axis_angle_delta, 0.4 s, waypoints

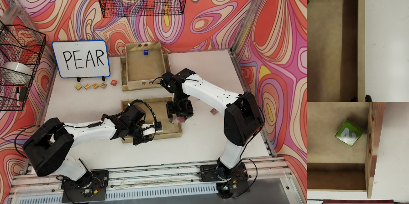R 224 -120 111, -18 0 -98, 5 -100 0, 58. L 169 14 35, 3 -57 -82, -100 -5 1, 7. Camera -136 -4 870, 51 -1 -86, -5 -100 -2

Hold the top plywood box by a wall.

right position: 5.0 2.7 -0.6; rotation: 0.00 -0.02 1.00 44.3; gripper: 1.7
left gripper: 0.0
